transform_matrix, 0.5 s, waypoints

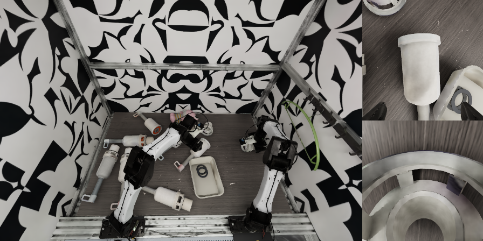R 426 -473 30, 0 -11 -99, 100 7 -1, 80. L 391 -60 119, 15 -49 -86, -76 -61 22, 83. Camera -91 66 900, 65 -5 -76, -3 -100 4
right matrix: -0.066 0.998 -0.003 0.426 0.992 0.065 -0.109 -0.473 -0.109 -0.010 -0.994 0.030; gripper: 0.080
left matrix: 0.628 -0.763 0.152 0.391 -0.621 -0.609 -0.493 -0.060 0.469 0.216 -0.856 0.119; gripper: 0.083

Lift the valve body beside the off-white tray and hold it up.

right matrix: -0.066 0.998 -0.002 0.426 0.992 0.065 -0.108 -0.473 -0.108 -0.009 -0.994 0.030
left matrix: 0.672 -0.717 0.184 0.403 -0.574 -0.662 -0.481 -0.076 0.467 0.218 -0.857 0.100; gripper: 0.082
